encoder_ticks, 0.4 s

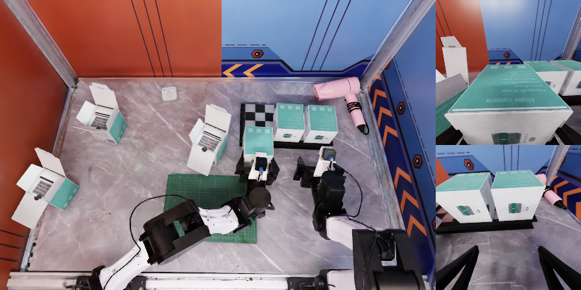R joints 1 89 20 44 5 4, 374 -316 70, 90 -8 -42, -10 -99 -3, 94. L joints -62 140 81 57 -58 0, 385 -126 105, 100 -8 -1, -8 -100 -3, 81. Camera 6 -14 950, 44 1 -90, 1 -100 -1
2054,3059,2270,2548,2105,2094,94,1339,3636,2972,2695,1392,2044,81

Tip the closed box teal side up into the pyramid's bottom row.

2054,3059,2270,2548,2105,2094,94,1409,3711,3123,2586,1490,2044,75
